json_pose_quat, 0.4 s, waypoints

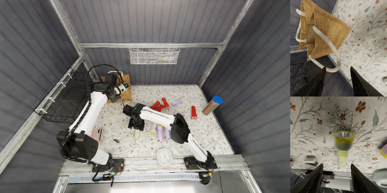R 218 129 72, -13 14 -98, -18 -98 -12, 61. L 405 276 255, 55 13 -82, -66 -53 -53, 55. Camera -51 61 796, 63 -1 -78, -2 -100 0
{"right": {"position": [0.218, 0.129, 0.072], "rotation": [0.067, -0.992, 0.084, 0.073], "gripper": 0.061}, "left": {"position": [0.405, 0.276, 0.255], "rotation": [0.194, -0.846, 0.443, -0.224], "gripper": 0.055}}

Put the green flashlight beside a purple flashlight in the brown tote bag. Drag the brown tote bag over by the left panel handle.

{"right": {"position": [0.218, 0.119, 0.026], "rotation": [0.070, -0.992, 0.079, 0.072]}, "left": {"position": [0.415, 0.281, 0.236], "rotation": [0.195, -0.846, 0.442, -0.225], "gripper": 0.054}}
